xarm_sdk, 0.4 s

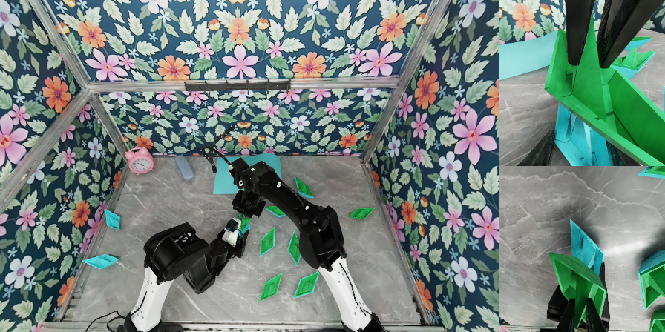R 359 27 114, -3 22 -97, -38 -90 -20, 10. L 343 43 34, 86 -44 -27, -46 -89 0, 49. Camera -85 -24 910, 65 4 -76, 2 -100 -3
right.set_servo_cartesian([358.7, 26.9, 114.5, -168.7, 6.6, -21.7])
right.set_gripper_position(92)
left.set_servo_cartesian([343.2, 42.6, 33.7, 179.8, -74.4, -27.2])
left.set_gripper_position(446)

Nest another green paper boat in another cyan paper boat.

right.set_servo_cartesian([359.2, 29.3, 91.9, -168.4, 6.5, -21.7])
right.set_gripper_position(82)
left.set_servo_cartesian([343.2, 42.6, 33.7, 179.7, -74.5, -27.1])
left.set_gripper_position(435)
